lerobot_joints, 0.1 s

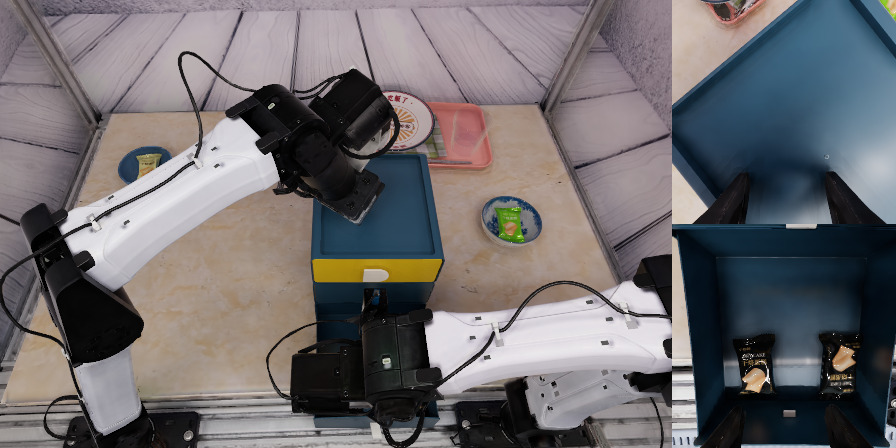R joints 89 83 62 -69 17 91, 53 -67 111, 29 -1 -96, -4 -100 -1, 55. L joints -54 109 115 -70 -7 -13, 287 -44 234, 36 -28 -89, -63 -78 -1, 53. Camera -117 -8 747, 57 -2 -82, -3 -100 0
{"right_j1.pos": 89.4, "right_j2.pos": 82.9, "right_j3.pos": 61.8, "right_j4.pos": -68.9, "right_j5.pos": 16.7, "right_j6.pos": 90.5, "right_grip.pos": 64, "left_j1.pos": -53.9, "left_j2.pos": 108.6, "left_j3.pos": 114.7, "left_j4.pos": -69.8, "left_j5.pos": -6.9, "left_j6.pos": -12.8, "left_grip.pos": 62}

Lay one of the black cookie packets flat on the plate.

{"right_j1.pos": 87.2, "right_j2.pos": 85.6, "right_j3.pos": 56.5, "right_j4.pos": -54.7, "right_j5.pos": 16.2, "right_j6.pos": 85.2, "right_grip.pos": 64, "left_j1.pos": -53.8, "left_j2.pos": 109.2, "left_j3.pos": 114.4, "left_j4.pos": -70.9, "left_j5.pos": -6.0, "left_j6.pos": -13.1, "left_grip.pos": 61}
